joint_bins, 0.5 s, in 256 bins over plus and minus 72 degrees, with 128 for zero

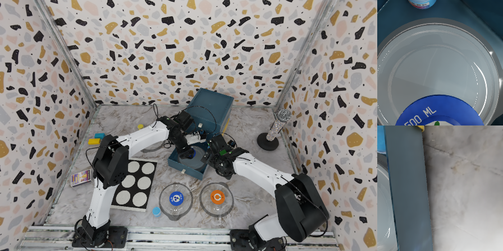R joints 31 83 50 -33 6 61, 288 -156 78, 40 11 -91, -46 -83 -30, 93. L joints -41 123 103 -52 12 30, 352 -34 85, 9 -36 -93, -95 -32 3, 62. Camera -139 -43 866, 64 1 -77, 2 -100 0

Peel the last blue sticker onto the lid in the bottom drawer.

128 128 128 129 127 127 254 128 128 129 127 128 128 151
